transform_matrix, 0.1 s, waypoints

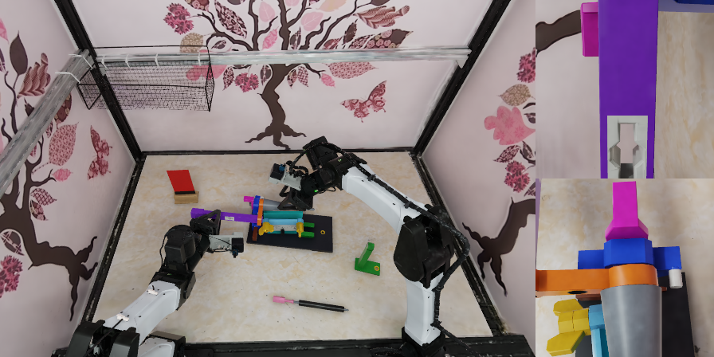R 385 8 175, 8 69 -72, 99 -15 -4, 44. L 343 202 161, 90 -35 -24, -23 7 -97, 18. Camera -126 64 894, 64 -1 -77, -3 -100 0
right matrix: 0.140 0.987 0.075 0.385 0.712 -0.153 0.686 0.008 0.688 -0.042 -0.724 0.175; gripper: 0.044
left matrix: -0.360 -0.231 0.904 0.343 -0.933 0.068 -0.354 0.202 0.020 -0.971 -0.240 0.161; gripper: 0.018

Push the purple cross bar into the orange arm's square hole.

right matrix: 0.134 0.988 0.074 0.385 0.712 -0.148 0.687 0.007 0.690 -0.040 -0.723 0.175
left matrix: -0.340 -0.217 0.915 0.348 -0.940 0.057 -0.336 0.190 0.021 -0.975 -0.223 0.169; gripper: 0.000
